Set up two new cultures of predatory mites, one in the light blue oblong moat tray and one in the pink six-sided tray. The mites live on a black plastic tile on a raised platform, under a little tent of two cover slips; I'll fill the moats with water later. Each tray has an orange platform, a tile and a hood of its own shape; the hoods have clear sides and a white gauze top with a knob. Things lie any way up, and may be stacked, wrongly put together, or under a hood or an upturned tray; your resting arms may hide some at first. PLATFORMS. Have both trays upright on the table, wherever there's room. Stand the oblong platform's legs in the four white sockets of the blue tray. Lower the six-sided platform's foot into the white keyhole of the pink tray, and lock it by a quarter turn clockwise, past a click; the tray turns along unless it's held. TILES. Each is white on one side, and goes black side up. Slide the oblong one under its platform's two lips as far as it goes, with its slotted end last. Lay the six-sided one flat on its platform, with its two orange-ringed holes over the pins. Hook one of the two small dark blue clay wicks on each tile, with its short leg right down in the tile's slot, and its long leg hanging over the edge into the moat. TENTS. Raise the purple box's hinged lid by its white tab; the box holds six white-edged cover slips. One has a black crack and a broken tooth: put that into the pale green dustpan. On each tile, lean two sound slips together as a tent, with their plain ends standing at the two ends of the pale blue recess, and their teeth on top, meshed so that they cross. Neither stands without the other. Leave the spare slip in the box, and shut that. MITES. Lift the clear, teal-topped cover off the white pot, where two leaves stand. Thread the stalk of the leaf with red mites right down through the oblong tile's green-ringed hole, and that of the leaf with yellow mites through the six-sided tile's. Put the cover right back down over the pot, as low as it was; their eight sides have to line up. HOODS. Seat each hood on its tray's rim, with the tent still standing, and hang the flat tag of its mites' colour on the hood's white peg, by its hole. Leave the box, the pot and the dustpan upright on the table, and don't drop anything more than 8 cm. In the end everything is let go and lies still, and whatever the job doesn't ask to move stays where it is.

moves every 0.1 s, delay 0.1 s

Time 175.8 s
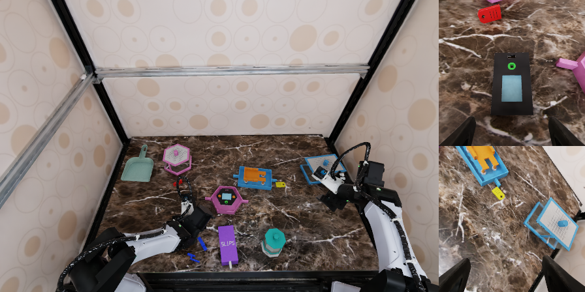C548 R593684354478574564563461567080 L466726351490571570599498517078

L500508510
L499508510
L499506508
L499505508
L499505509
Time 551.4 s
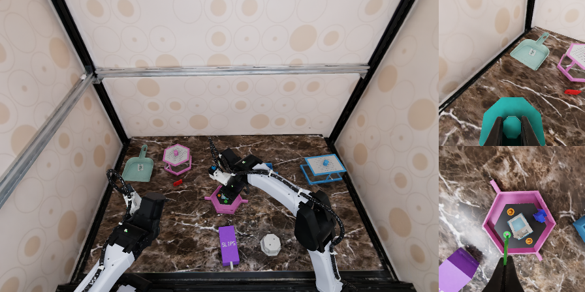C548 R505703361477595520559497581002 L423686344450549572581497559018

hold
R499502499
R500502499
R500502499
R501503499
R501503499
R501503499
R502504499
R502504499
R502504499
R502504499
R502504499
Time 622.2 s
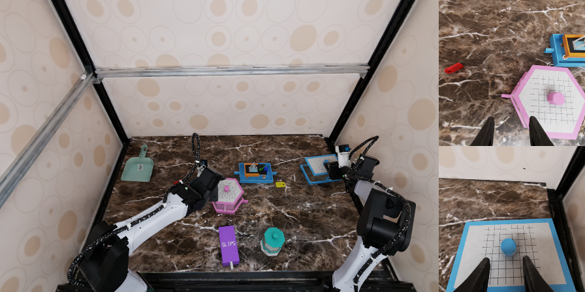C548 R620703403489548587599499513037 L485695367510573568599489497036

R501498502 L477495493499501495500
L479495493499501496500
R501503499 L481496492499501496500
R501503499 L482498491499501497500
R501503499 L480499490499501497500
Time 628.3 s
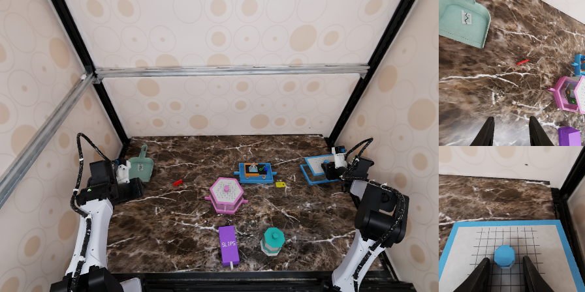C548 R620710406488547587599499514037 L426686360525575562591460513036

R499496508
R499496507
R499496507
R499496506
R499496504
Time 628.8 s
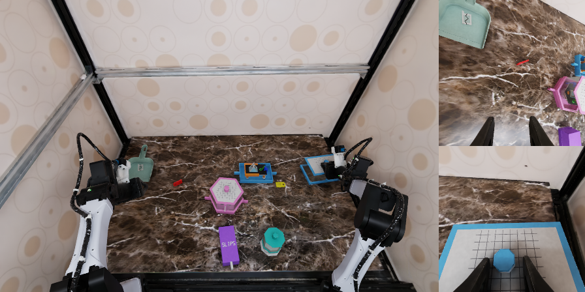C548 R620710408488547587599499514037 L426686360525575562591460513036

R500496503
R501496502
R501496502
R501497501
hold
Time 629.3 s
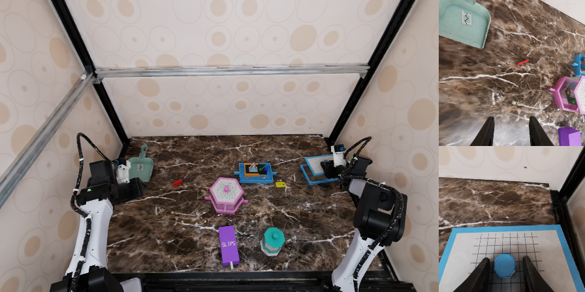C548 R620709408489547588599498513037 L426686360525575562591460513036

hold
hold
R500499500500500499462
R500499500500500499462
R500499500500500499481
R500499500500500500481
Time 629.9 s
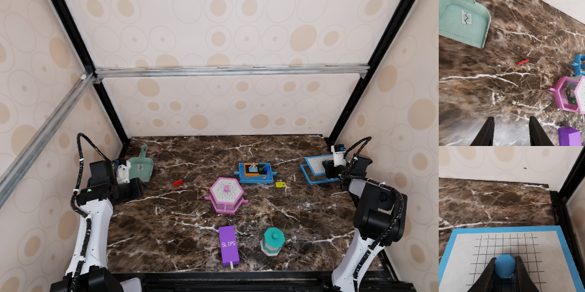C548 R620709409489547588599498513020 L426686360525575562591460513036

R500500500500500500481
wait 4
R500494501
R501488503501500499490
R501483502
R501478502
R499470500
R498461498502499500490
R498462498
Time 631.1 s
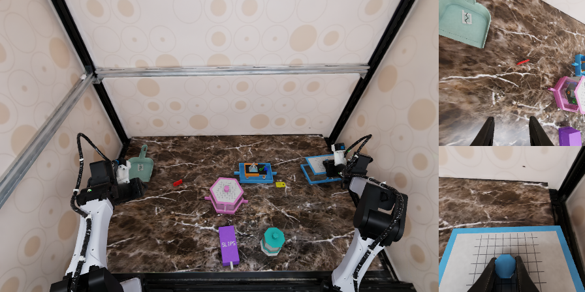C548 R620708409490550586599499512020 L426686360524575562591460513036

R498463498504499499490
R499465500506499498490
R499465502507499498490
R499465502507499498490
R499466502507499498490
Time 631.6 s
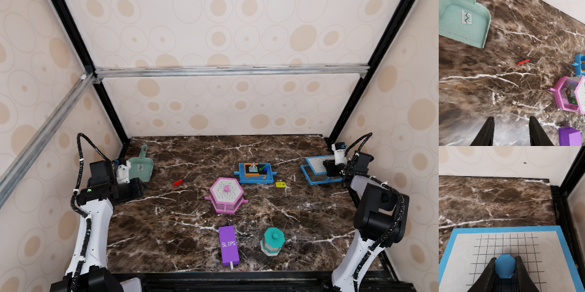C548 R620707408489552585599501512020 L426686360524575562591460513036

R500467503507499498490
R500473504507499498490
R500485504504499499490
R499497502
R499503501
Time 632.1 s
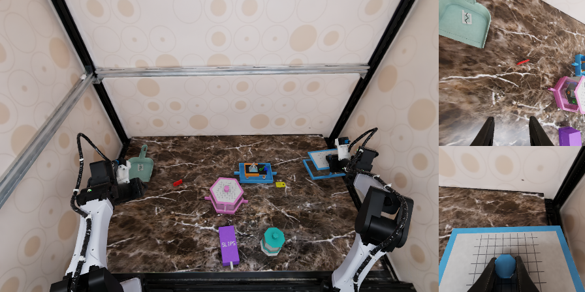C548 R620698408490547588599498512020 L426686360524575562591460513036

R499504501
R499504501
R499504501
R499504501
R500504501
R500504501
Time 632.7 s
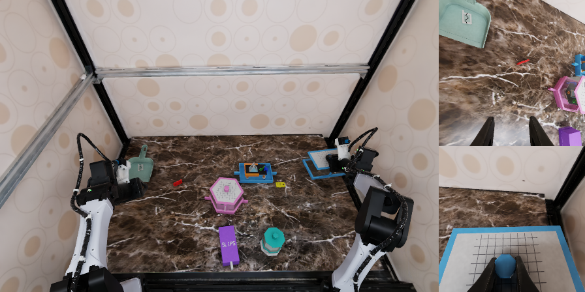C548 R620698408489547588599498513020 L426686360524575562591460513036

R500504501
R500504501
R486492500
R472480499500502500490
R461474498
R458468494500504500490
R462467490500507500490
R481479489499508501490
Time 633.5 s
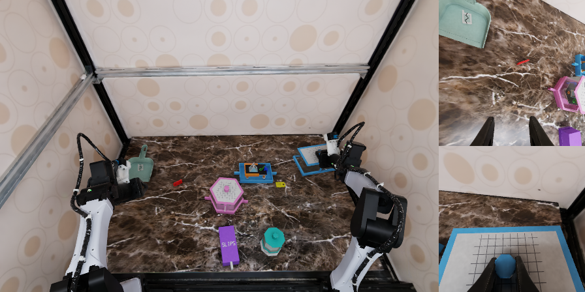C548 R606691411486545588599497517020 L426686360524575562591460513036

R482488488497509501490
R479494488495510501490
R472493487495510501490
R477491488497508501490
R477487489498508500490
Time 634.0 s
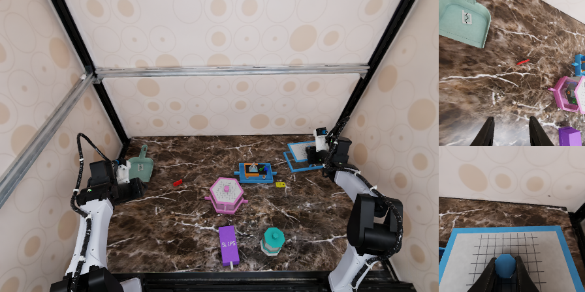C548 R590686411488546588599498514020 L426686360524575562591460513036

R479487489498510500490
R475487489498511500490
R482489490499509500490
R479486490499509500490
R480485491500510500490
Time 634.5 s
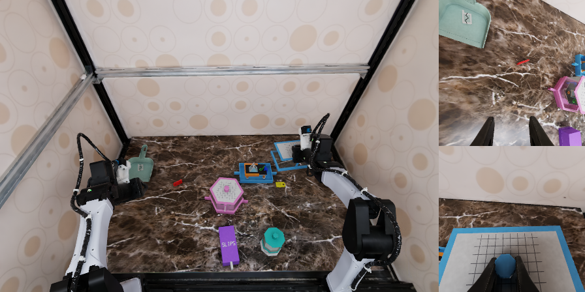C548 R577684410490547588599499512020 L426686360524575562591460513036

R475483491500511500490
R483481493501510500490
R481478494502510500490
R482477495503511500490
R477479495503512499490
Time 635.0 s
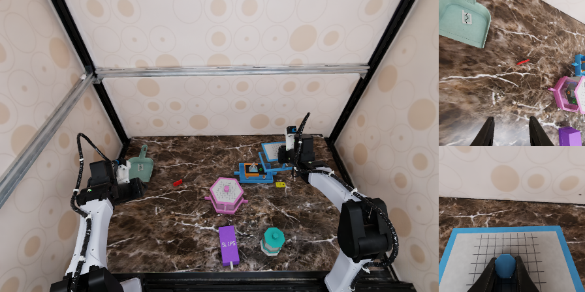C548 R563683409492549587600499510020 L426686360524575562591460513036

R485483496502510499490
R482488496501510499490
R484495498500511499490
R483499499499512499490
R484504499499511499490
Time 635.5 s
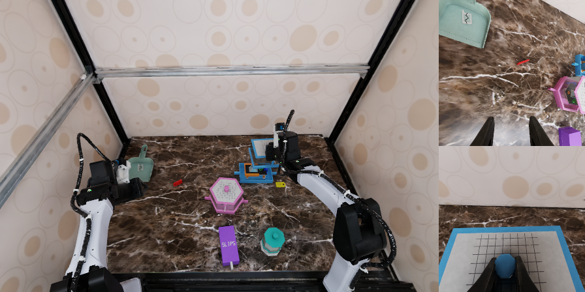C548 R549677408495545589600500506020 L426686360524575562591460513036

R488510498498510498490
R496511499498510498490
R501509500499510498490
R503506501499509498490
R503504501500509498490
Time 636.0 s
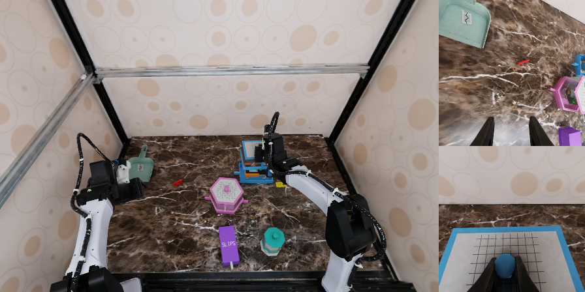C548 R541680408497547588600500504020 L426686360524575562591460513036

R502503501500508498490
R502504501500508498490
R502505501500508498490
R503504501500508498490
R506503501500507498490
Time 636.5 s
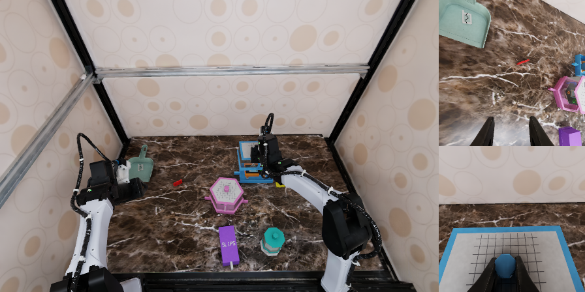C548 R537681408498547588600500502020 L426686360524575562591460513036

R509501501500507498490
R511500501501507497490
R511500501501507497490
R511500501501507497490
R509500501500506498490
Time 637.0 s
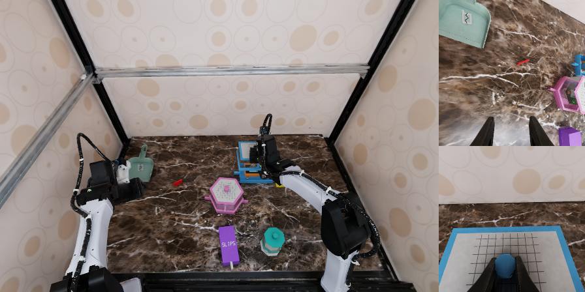C548 R538682408501547588600499500020 L426686360524575562591460513036

R506501501500504498490
R504501500
R502502499
R500502499
R500502499
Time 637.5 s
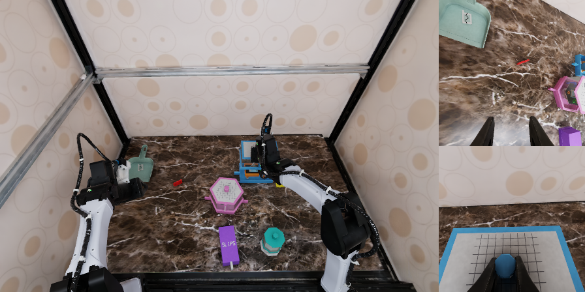C548 R539681408505546589600498496020 L426686360524575562591460513036

R499502499
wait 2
R499508500
R499514500
R499520500
R499525500
